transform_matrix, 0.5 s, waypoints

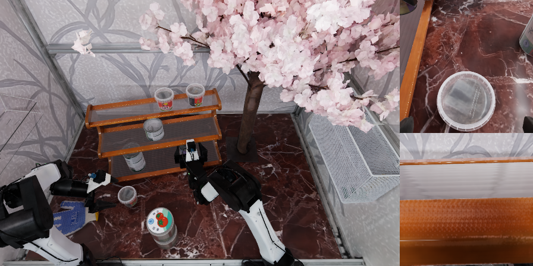R 469 -11 89, 98 18 0, 18 -98 -2, 91. L 252 266 96, 13 -83 -55, -99 -16 0, 93. Camera -112 -58 887, 63 0 -77, -1 -100 0
right matrix: 0.002 0.180 0.984 0.469 -0.021 -0.984 0.180 -0.011 1.000 -0.021 0.002 0.089; gripper: 0.091
left matrix: 0.089 -0.987 0.132 0.252 -0.539 -0.159 -0.827 0.266 0.838 0.002 -0.546 0.096; gripper: 0.093

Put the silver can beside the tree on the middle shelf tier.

right matrix: 0.006 0.201 0.980 0.468 -0.003 -0.980 0.201 -0.008 1.000 -0.004 -0.006 0.086; gripper: 0.071
left matrix: 0.089 -0.987 0.132 0.252 -0.539 -0.159 -0.827 0.266 0.838 0.003 -0.546 0.096
